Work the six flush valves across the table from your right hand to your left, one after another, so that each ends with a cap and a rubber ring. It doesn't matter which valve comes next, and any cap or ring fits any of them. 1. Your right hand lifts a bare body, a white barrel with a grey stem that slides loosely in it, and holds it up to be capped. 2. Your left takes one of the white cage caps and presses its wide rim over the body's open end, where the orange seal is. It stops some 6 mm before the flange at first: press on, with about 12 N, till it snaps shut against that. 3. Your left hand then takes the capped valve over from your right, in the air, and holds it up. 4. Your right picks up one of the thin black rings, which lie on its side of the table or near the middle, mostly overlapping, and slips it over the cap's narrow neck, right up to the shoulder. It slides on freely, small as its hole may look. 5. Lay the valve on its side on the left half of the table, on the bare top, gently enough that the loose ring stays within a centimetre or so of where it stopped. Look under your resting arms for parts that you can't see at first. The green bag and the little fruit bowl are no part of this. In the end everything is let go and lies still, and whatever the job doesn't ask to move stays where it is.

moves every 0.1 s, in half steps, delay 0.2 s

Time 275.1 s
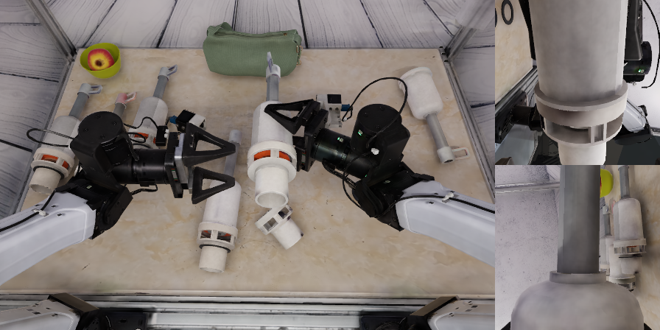C562 R506615337416512553505599485070 L493613310600504500503401514085

L548494569504492499500
L558490559506492498500
L568486536508494497500
L571486524506496495500
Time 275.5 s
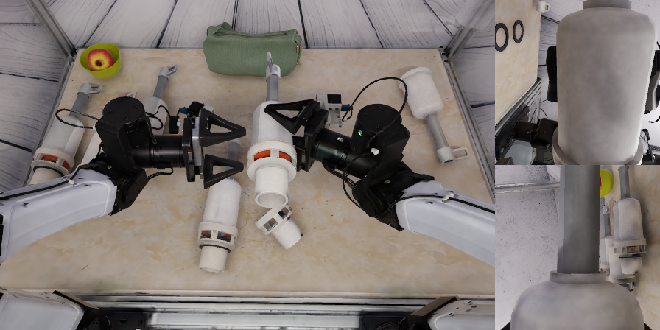C562 R506615337416512553505599485070 L497617321600506504505402518085

L559484515505496496500
L548482511505496496500
L531484504
L517486502503500498500
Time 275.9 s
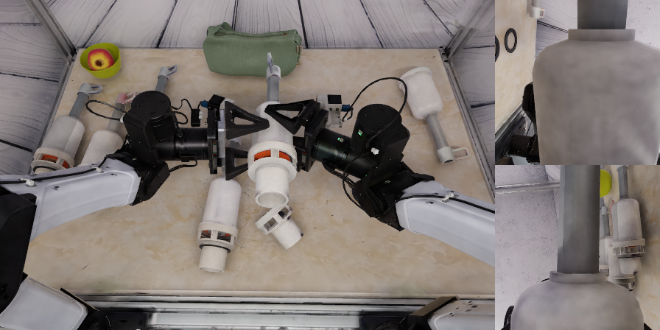C562 R506615337416513553506599485070 L507617324600505504504402517085

L511486504
L508486504
L509486506
L509488506
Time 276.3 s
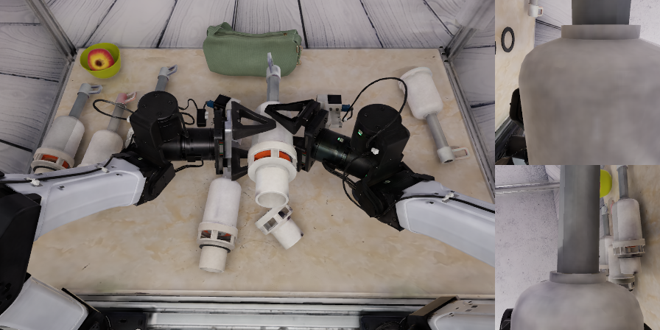C562 R506615337416513553506599485070 L509617324600505504504402517085

L509488506
L508490504
L506494501502500499469
L504498499502500499469
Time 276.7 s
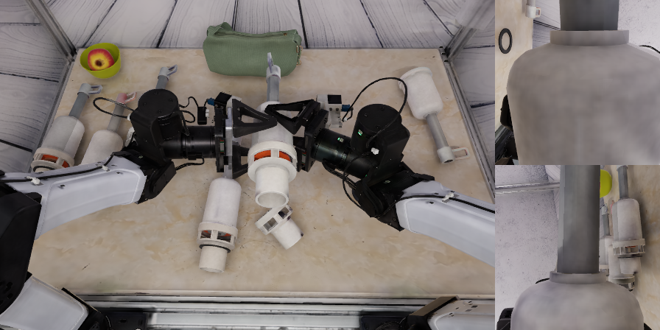C562 R506615337416513553506599485070 L509616325600504504504401516085

L502498499502500499482
L502498499502500499483
L502498499502500499483
hold
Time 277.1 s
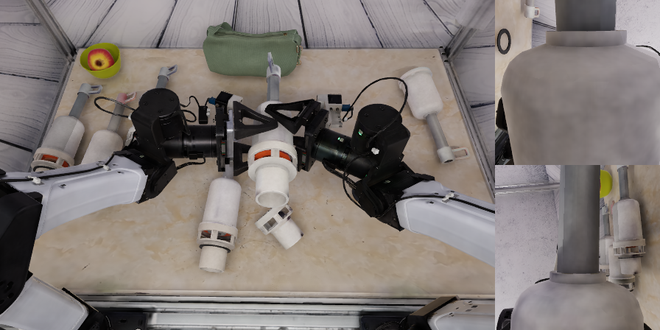C562 R506615337416513553505599485070 L510616325600504504504401516072

hold
hold
hold
R500500500500500500516
R500500500500500500516
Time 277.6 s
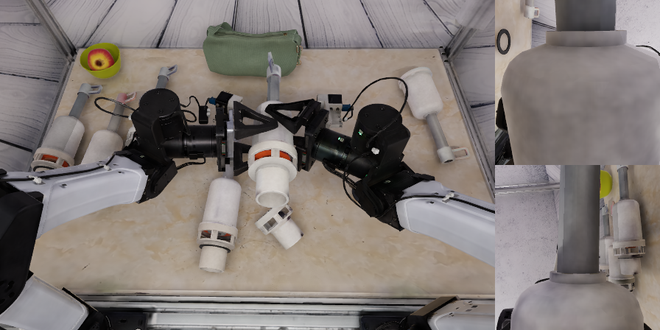C562 R506615337416513553506599485070 L510616325600504504503401516072

R500500500500500500513
L496496501
L494496502
L496496501
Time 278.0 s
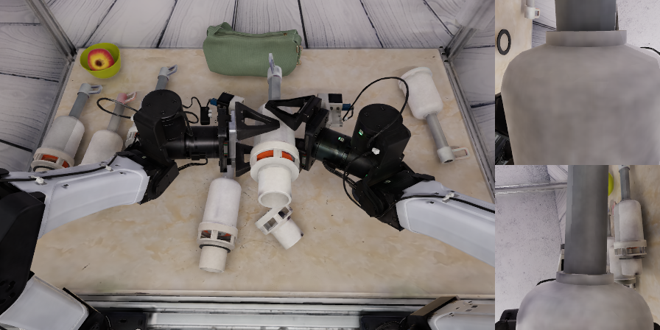C562 R506615337416512553505599486085 L511616325600504505503401516072

R521496481 L496496498
R541490464500496500500 L498498497
R558492448 L498498497
R566500442496494498500
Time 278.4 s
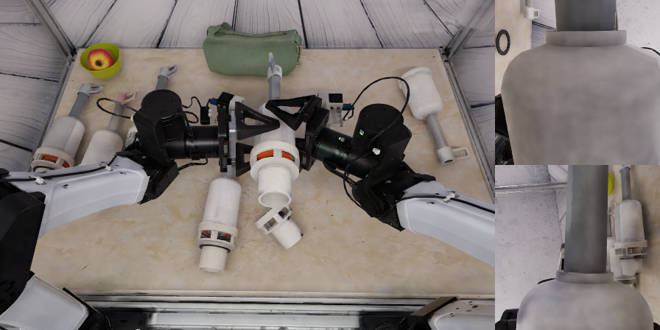C562 R507614337416511554505599486085 L511616325600504505503401516072

R557506446495494496500
R546518452494492495500
R544568452477484473493 L478520507489492521490
R545616450461478452493 L457540516479484541490
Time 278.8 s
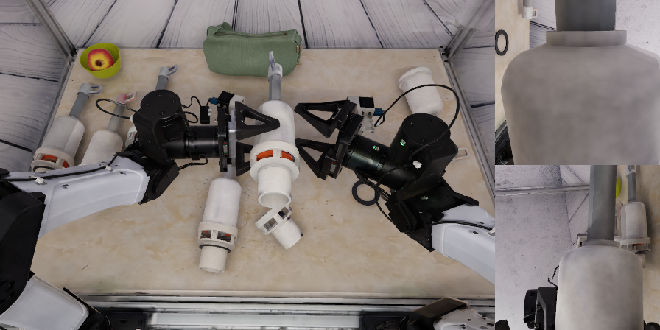C562 R518609330417508555503599490085 L511615325600503504503401515072

R561636441453468428500 L426546529469474561490
R573632431451460416500 L408540540467468573490
R588624431451458409500 L400530546464466575490
R600628426447458404500 L397536543459466574490
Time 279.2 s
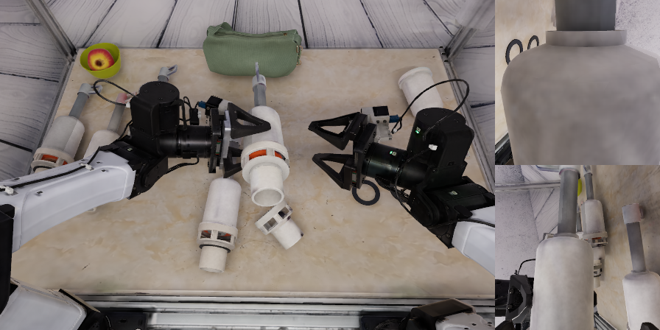C562 R527619328419532549524595479079 L504619327597522511518405525072

R607626433448462402500 L397538536452468572490
R614612441452464401500 L395540534445468570490
R613602447456466403500 L420522546459474552490
R616590454457468404500 L441498555475478534490
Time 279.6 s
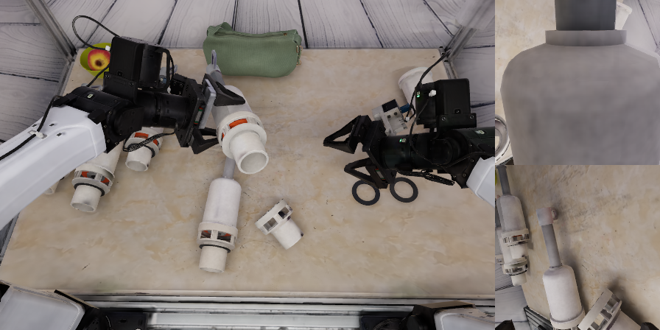C562 R541633327436570532564571471079 L491616339583551523539418541072

R617584462458472406500 L466496528485488519490
R616580464460474408500 L480498507488494511490
R589566468467478427500 L488510491488498507490
R559550472472482446500 L492514489489498506490
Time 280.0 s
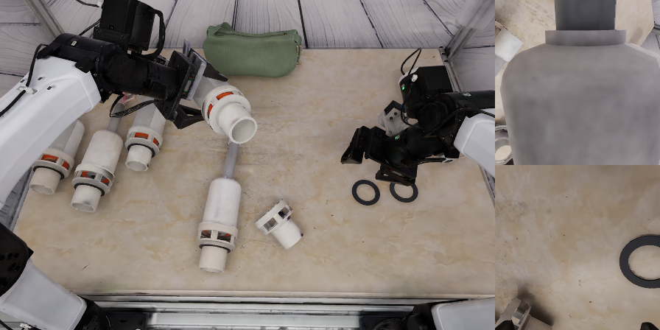C562 R557647326471595514591532472079 L484614348571565527546428552072

R536526475480488467500 L494510495491498504490
R521512479484492479500 L495508496492500503490
R513506475486496488500 L496506498494500502490
R508506474484496492500 L497504500
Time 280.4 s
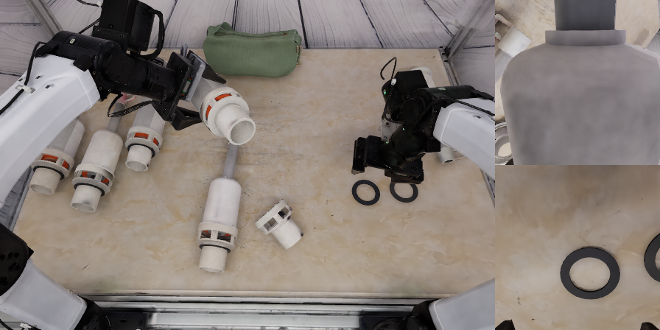C562 R566654325494600506597507476079 L483615347570567525547431555072

R505508474484496495500
R504508472484496495500
R502508473485496497500
R503506478489498498500
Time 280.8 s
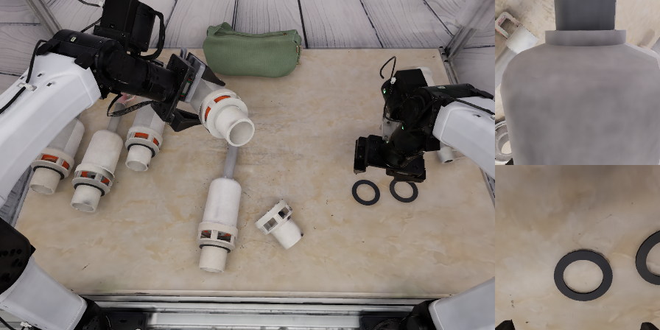C562 R567654325497600505597504477079 L482616347569569524548433557072

R502504486493498498500
R501502494
hold
hold
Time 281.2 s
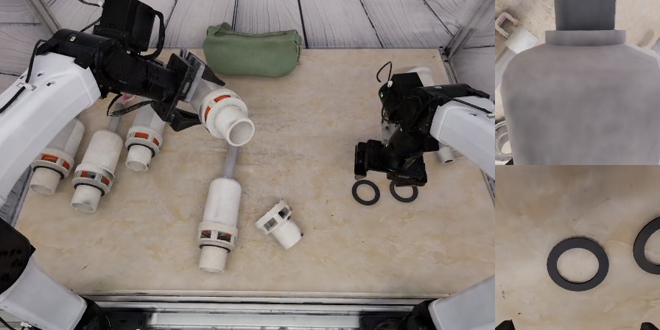C562 R567654322499600500598501478079 L482615347569568524548432556072

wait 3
R498524514507500502500
R497548525510500503500
R498576524510500503500
R499592518507500502500
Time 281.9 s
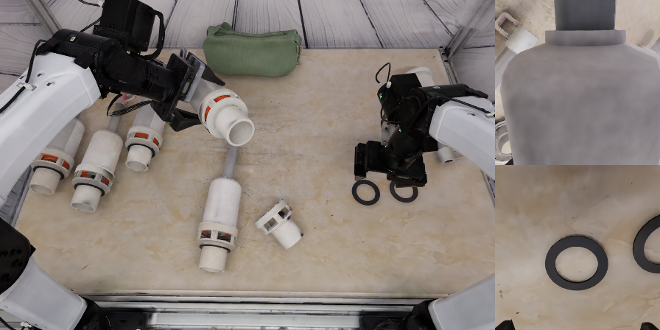C562 R567656322499600500598501479079 L482615347569568524548432556072

R499580508504502502500
R500560503504502502500
R501538502
R502530499502502503500
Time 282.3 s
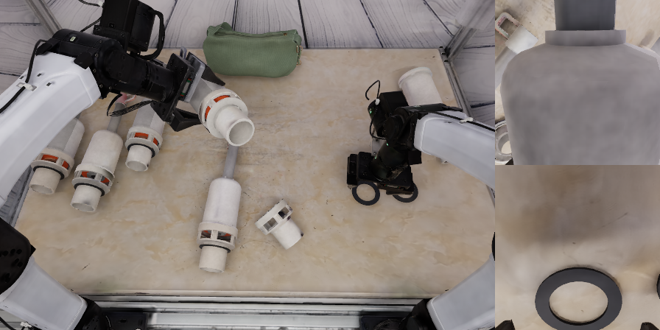C562 R567668323499600499598501479079 L482615347569568524548432556072

R503526490498502501500
R502524483493502500500
R501518482494502502500
R503514485
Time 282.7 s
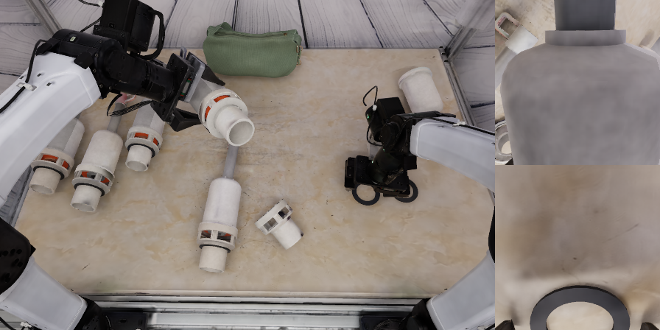C562 R567671323499600500598501479079 L482615347569568524548432556072

R503510488
R502510489
R500508490
R500508490
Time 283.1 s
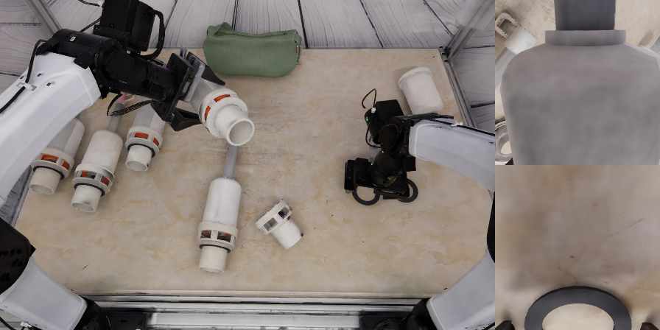C562 R567672322499600499598501479079 L482615347569568524547432556072

R500508490498502501469
R500508490498500501469
R500508490497500500483
R502508489496500501485
R502508489496500501485
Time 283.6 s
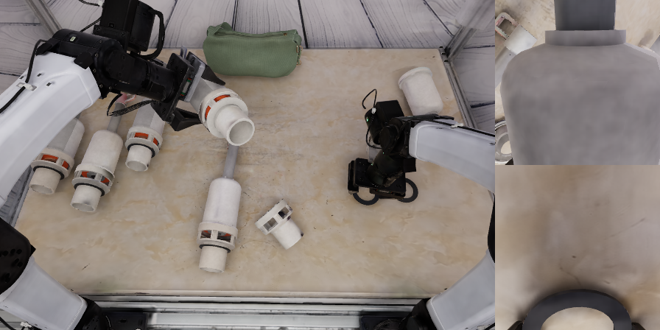C562 R567673322499600500598501479063 L483615347569568524547432556072

R502508489496500501485
R502508489
R502508489
R502508489
R502508489
R502508489
R502508489
R502508489
R503508490
R503508490
R503508490
R503508490
R503508490
R503508490
R503478480492500499490
R504450469486500498490
R487410473494498502490
R469370489509494506490
R427344510535488513490
R391342515550482520490
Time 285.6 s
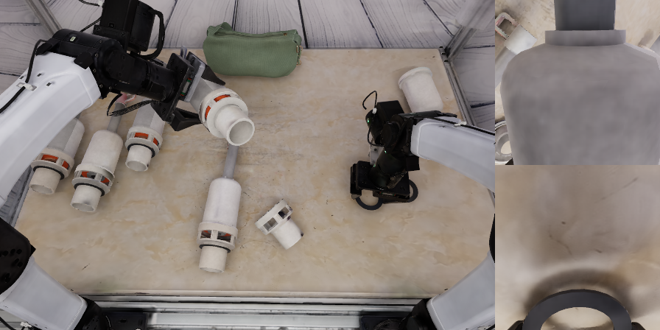C562 R567668318499600494598500480063 L483615347569568524547432556072

R372354504553480523490
R372364500551480524490
R374364500550482522490
R375360505553482523490
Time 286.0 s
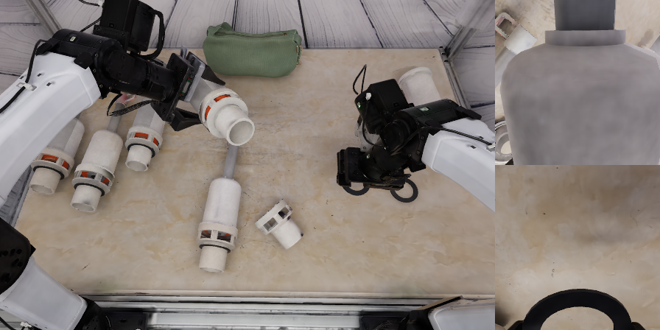C562 R551647319491598516599510495063 L483615347569568524547432556072

R373354509557484525490
R377350513558484526490
R374344516561484527490
R373340519562484528490
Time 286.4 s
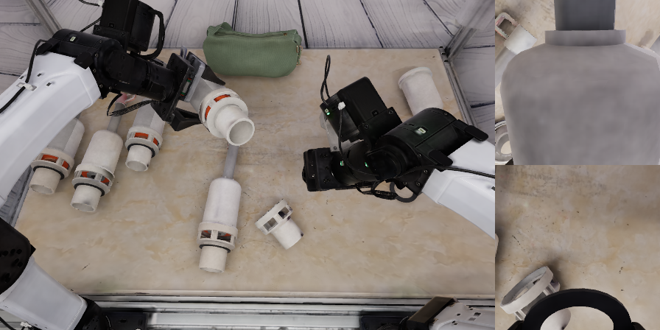C562 R530631315478592533597518515063 L483615347569568524547432556072

R376346519560484530490
R381354523556484530490
R413392531541492524490
R438426537526496518490
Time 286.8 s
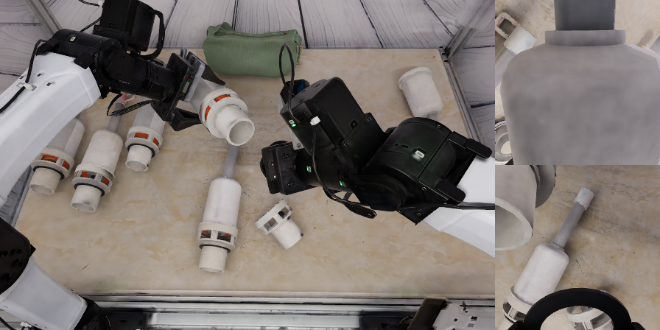C562 R509613314463579549591522535063 L483615347569568524547432556072

R467448533518502514490
R481452525514502512490
R486450518515502513490
R489448518515502513490
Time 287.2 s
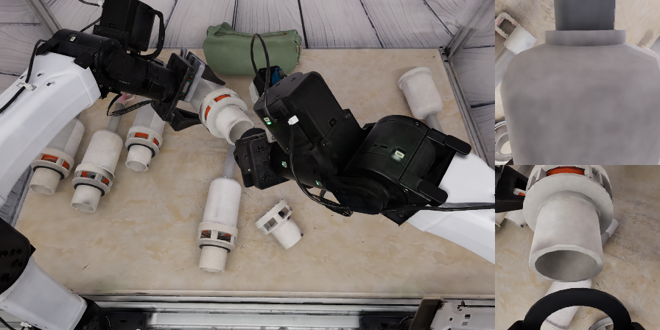C562 R501608316458573553589522540063 L483615347569568524547432556072

R488448517515502513490
R489450516514502512490
R491454514514502512490
R493466510509502508490
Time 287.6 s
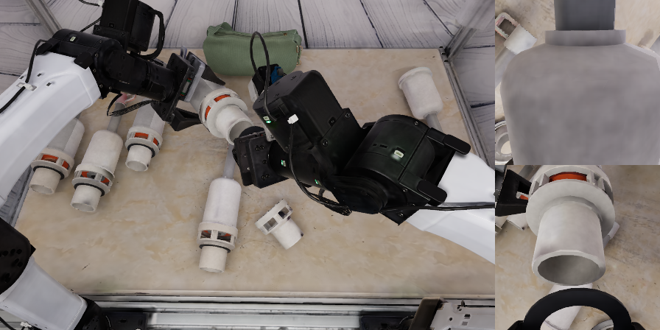C562 R500607317457572554588523541063 L483615347569568524547432556072

R499482506505502504490
R501488502
R502496499
hold
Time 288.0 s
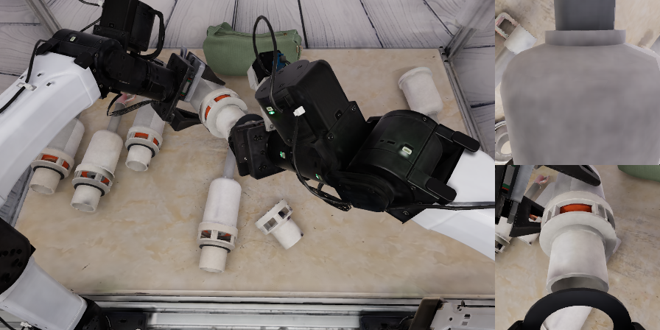C562 R499602319454568558588524541063 L483615347569568524547432556072

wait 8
R494514512496504495490
R486530528493506488490
R478532544496504491490
R470538553496500495490
R485534529503502500490
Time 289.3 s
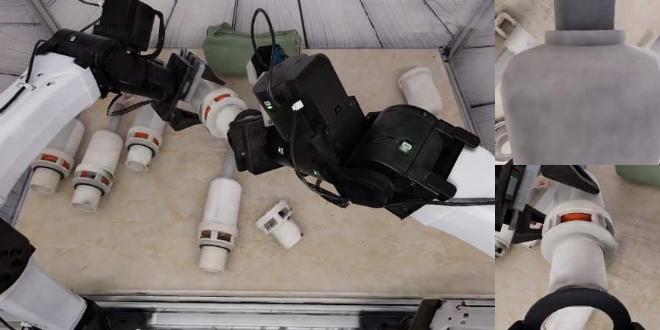C562 R498601321455567559589523540063 L483615347569568524547432556072

R489518506508502507490
R489526486502500503490
R490536477495498496490
R485528487
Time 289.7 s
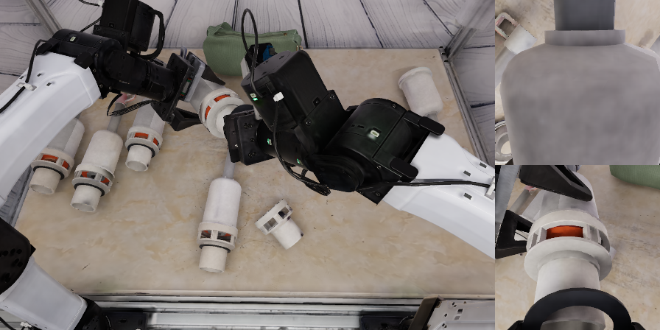C562 R497606325458568560590522538063 L483615347569568524547432556072

R484530495497500500490
R483520508510504507490
R481510517523508517490
R483502523531510521490
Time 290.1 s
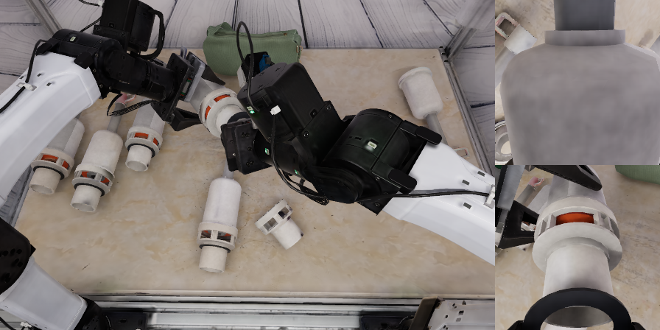C562 R495607323457567560589522539063 L483615347569568524547432556072

R482490529535510523490
R478490534534510522490
R478490537535510519490
R478490537532508516490
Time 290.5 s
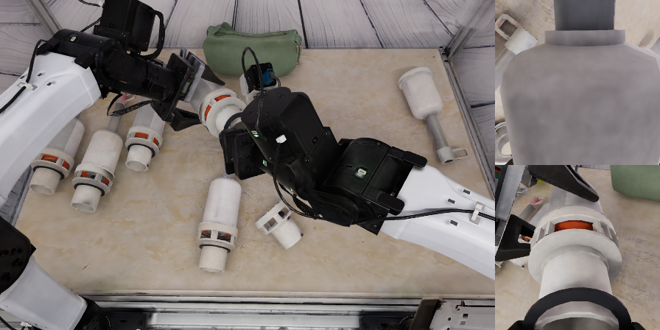C562 R494609326455557569589524538063 L482616347569568524548432556072

R481488537532508516490 L505498494
R479478541540512522490 L509500488
R476468548550516530490 L511500484494504499490
R477492543536510521490 L513502477490506497490
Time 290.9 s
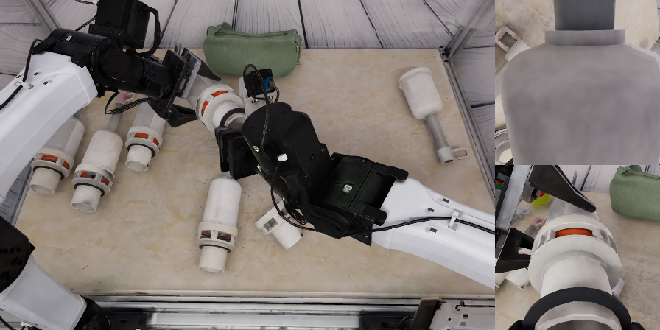C562 R492609329455546576589524539063 L480615350567568528547431555072

R479514536516506508490 L518500471489508496490
R481512527508502504490 L523500467488508494490
R484508522505500504490 L527500462485510494490
R486506521505500504490 L530498460486510491490
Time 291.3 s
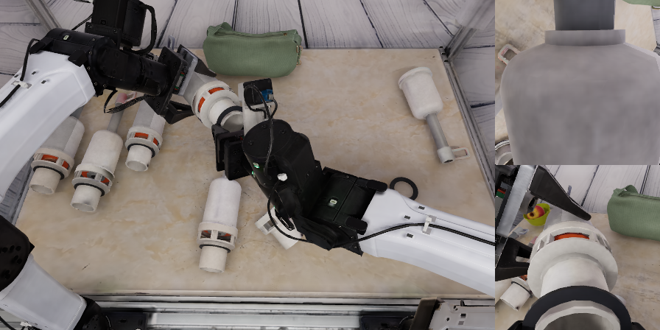C562 R491610332456535582589523538063 L478616352565569532547430554072

R486506521505500504490 L530498460486510491490
R486506521505500504490 L530498460486510491490
R486506521505500504490 L530498460486510491490
R485506519505500504490 L530498460486510491490
R485506519505500504490 L530498460486510491490
R485504519506500505490 L530498460486510491490
R485504519505500506490 L530498460486510491490
R485506519504500505490 L530498460486510491490
R485506519504500505490 L530498460486512491490
R485506519504500505490 L530498460486512491490
R496500501505500506490 L530498460486512491490
R507494482505502506490 L530498460486512491490
R514490469508502507490 L530498460486512491490
R521486464510504510490 L526496465486510491490
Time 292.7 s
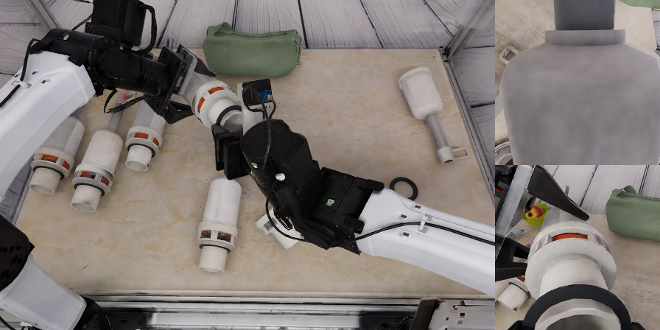C562 R491611332456535583590522538063 L478616352564569532547431554072

R513488475514504512490 L516496478492506493490
R504490489515506513490 L504494492
R492506506509504508490 L496494505
R485516517504500502490 L494494509
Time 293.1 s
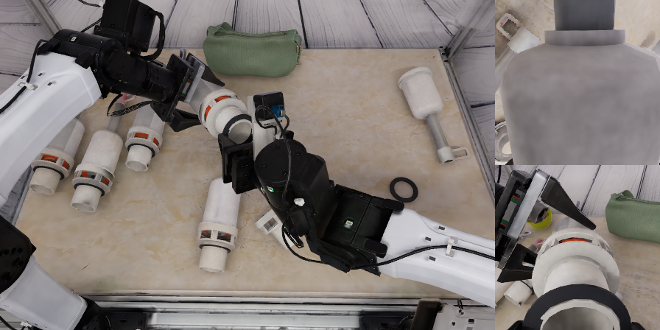C562 R494608326456530584589523539063 L482616347569569523548433557072

R479524529499498498490 L494496509
R473528541495496496490 L494496509
R470528546492496496490 L496496505
R470524546492494496490 L502496496
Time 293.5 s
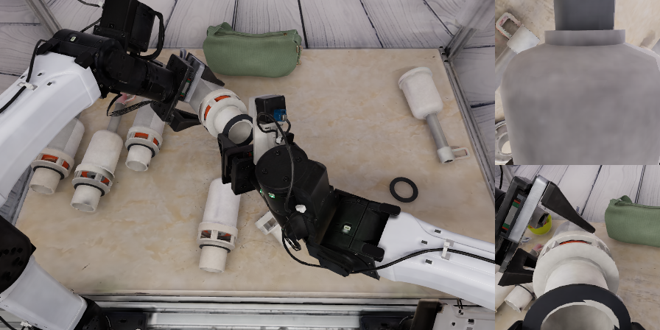C562 R493608327457528586590523538063 L482616348568569525547433557072

R472520539493494498490 L511498484496504498490
R474514535496496501490 L516498478493508498490
R477512530 L520500470491510494490
R480510523 L523500467488510494490
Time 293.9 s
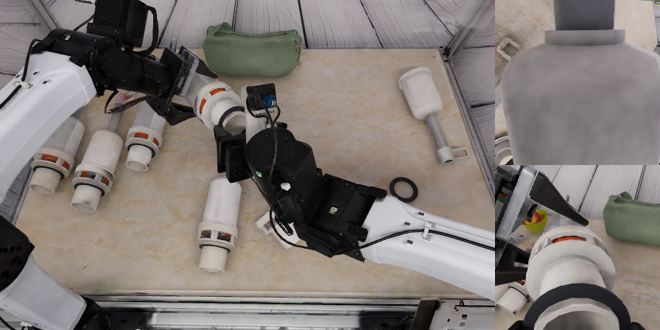C562 R492610331457532585590522537063 L479616352566569531546431555072

R481508522 L525498466488510494490
R483508521 L526498465488510494490
R483508521 L526498465488510494490
R483508521 L526498465488510494490
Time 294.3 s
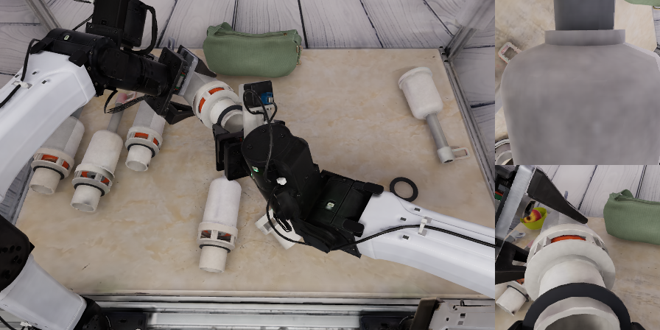C562 R491610332457533584590522537063 L478616352565569532547431555072

R483506521 L526498465488510494490
R483506521 L526498465488510494490
R483506521 L526498465488510494490
R483506521 L526498465488510494490
R483506521 L526498465488510494490
R485506519 L526498465488510494490
R483506518 L526498465488510494490
R499504498497498500490 L526498465488510494490
R513502477493498498490 L526498465488510494490
R517488467498500501490 L525498466490510493490
R521474461506502508490 L521496471491510494490
R513472475518506517490 L509498486496506498490
R507474490527510522490
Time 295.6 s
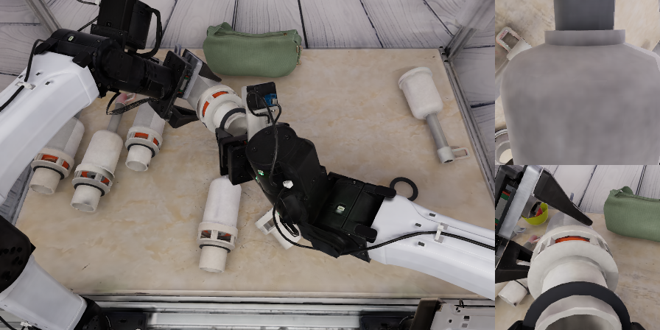C562 R493608328456535583590521538063 L481616349568568526547432557072

R500486500527510522490 L488498511505496504490
R495494504527508519490 L486498518508496504490
R495510504518506511490 L486498518508496504490
R492528503511504504490 L486498518508494504490
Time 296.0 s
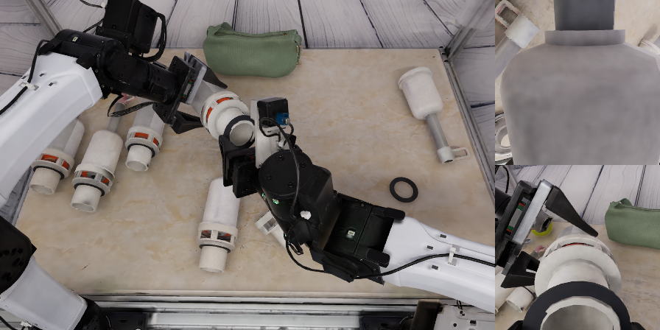C562 R494607324456525586589523539063 L483616345570568521547434558072

R494528505 L488498517508494504490
R495528506 L489498516508494504490
R496526505 L491498514507496502490
R497526502 L493496513507496502490
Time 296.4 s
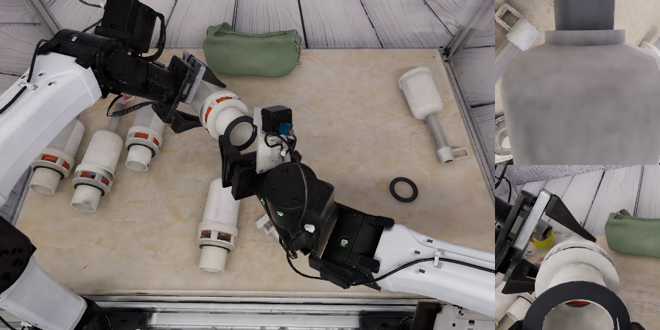C562 R494607325457518588589525538063 L483616346570568522547433558072

R497526502 L493498510504496502490
R497528502 L494498509
R497526502498498494490 L496498508
R497518500 L498498507
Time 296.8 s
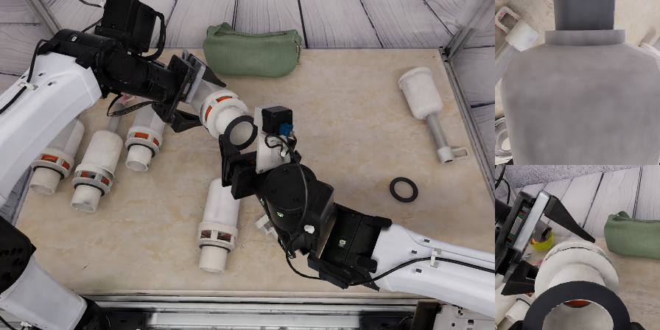C562 R494607325458517589589525538063 L483616346569568522547433557072

R498514497 L501496504
R498514497 L501496504
R498514497 L501496504
R498512497 L501496504
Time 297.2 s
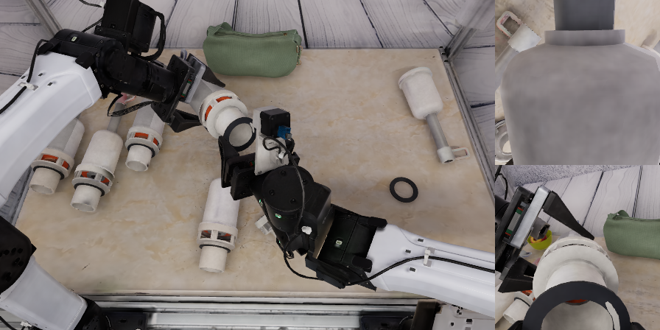C562 R494608325458517589589524538063 L482616347568569523548433557072

R498512497 L501496504
R499510498 L502496503
R499510498 L501496502
R499510498 L501496502
R499510498
R499510498
R499510498
R499508498 L502496499
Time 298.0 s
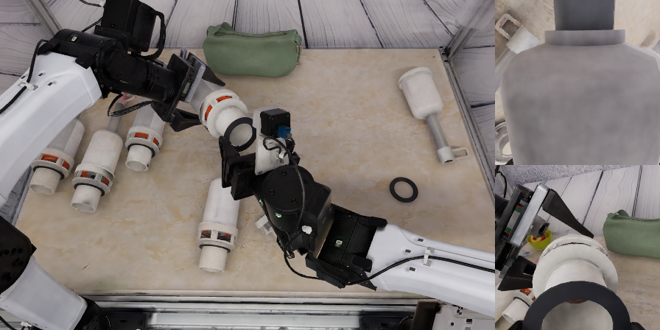C562 R494609326458517589589524538063 L482616347568569524548433556072

R500508500 L502496499
R500508500 L502496499
R499506498 L502496499
R499506498 L502496499
R499506498 L502496499
R500506500 L502496499
R500506500 L502496499
R500506500 L502496499
R500506500 L502496499
R500504500 L503496498
R500504500 L503496498
R499504498 L503496498
R500504500 L504496499
R500504500 L503496498
R500504500 L503496498
R499504498 L503496498
L503496498
R496502505501500502490 L504496499
R493498510506502505490 L503496498
R489502516506502505490 L502496499
R486504518508500504490 L503498498
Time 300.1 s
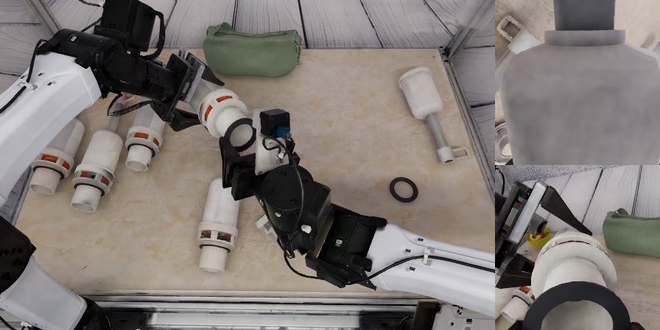C562 R494609326458517589589524538063 L482616347568569524548433557072

R485510524504500499490 L508496497
R482514526500498497490 L511496494
R479514529 L511496492
R477512530 L513496490500506497490
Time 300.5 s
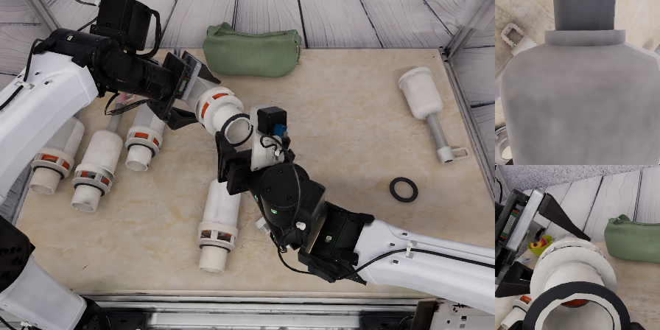C562 R492609329458513590589526537063 L480616349567570526547433558072

R477508525 L513496490500508497490
R478506524500496497490 L513496487500508497490
R484504515 L513498487499508498490
R489502508 L512498489499506498490
